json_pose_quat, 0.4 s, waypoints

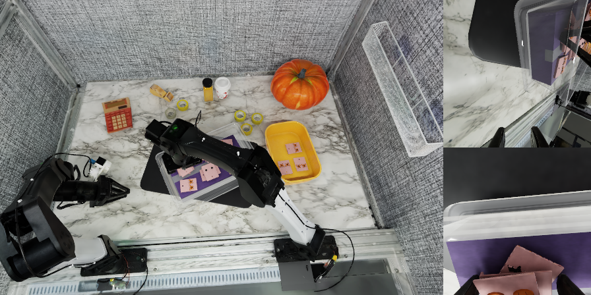R 291 79 75, 12 4 -99, 31 -95 0, 65. L 194 266 101, 12 -76 -64, 12 -63 77, 24. Camera -87 -25 889, 47 -3 -88, -6 -100 0
{"right": {"position": [0.291, 0.079, 0.075], "rotation": [0.008, -0.986, -0.156, -0.062], "gripper": 0.065}, "left": {"position": [0.194, 0.266, 0.101], "rotation": [0.423, 0.902, 0.079, 0.029], "gripper": 0.024}}

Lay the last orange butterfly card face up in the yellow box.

{"right": {"position": [0.270, 0.076, 0.116], "rotation": [0.006, -0.994, -0.098, -0.040], "gripper": 0.064}, "left": {"rotation": [0.423, 0.902, 0.078, 0.028], "gripper": 0.025}}
